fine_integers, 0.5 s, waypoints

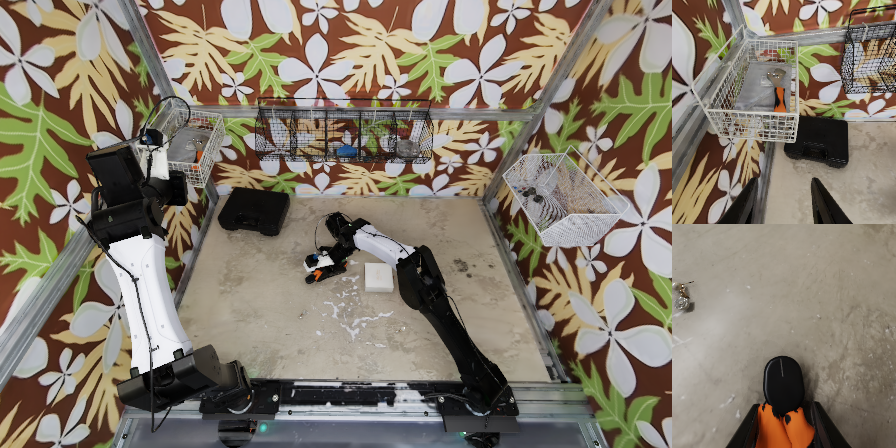R 360 123 23, -29 63 -72, 86 50 9, 37. L 369 428 448, 90 15 -42, 9 -98 -16, 40. Camera -116 60 885, 63 0 -78, 1 -100 0
35962,12274,2264,-11868,-21609,-5894,3745,36933,42806,44825,-25002,105,-15834,3976

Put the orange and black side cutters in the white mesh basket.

37037,7985,10838,-14887,-20675,-7621,37,36955,42827,44807,-25004,90,-15824,3972
